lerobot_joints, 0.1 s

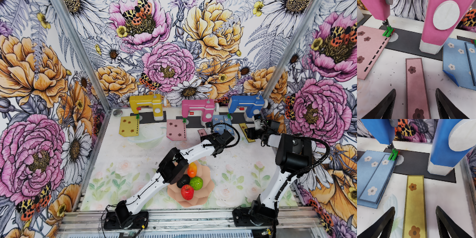R joints -22 114 62 10 -23 -20, 487 -419 59, 78 13 -62, 16 -99 0, 68. L joints -56 153 133 -40 -47 -57, 437 -126 60, 80 13 -59, 21 -97 8, 67. Camera -136 68 912, 64 -2 -76, -2 -100 0
{"right_j1.pos": -22.0, "right_j2.pos": 114.5, "right_j3.pos": 61.7, "right_j4.pos": 9.8, "right_j5.pos": -23.1, "right_j6.pos": -19.9, "right_grip.pos": 73, "left_j1.pos": -55.9, "left_j2.pos": 152.8, "left_j3.pos": 133.2, "left_j4.pos": -39.6, "left_j5.pos": -47.2, "left_j6.pos": -56.7, "left_grip.pos": 71}

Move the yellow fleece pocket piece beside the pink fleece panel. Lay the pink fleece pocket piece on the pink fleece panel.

{"right_j1.pos": -22.0, "right_j2.pos": 114.5, "right_j3.pos": 61.7, "right_j4.pos": 9.8, "right_j5.pos": -23.1, "right_j6.pos": -19.9, "right_grip.pos": 72, "left_j1.pos": -56.6, "left_j2.pos": 156.3, "left_j3.pos": 138.6, "left_j4.pos": -42.0, "left_j5.pos": -50.2, "left_j6.pos": -54.3, "left_grip.pos": 72}
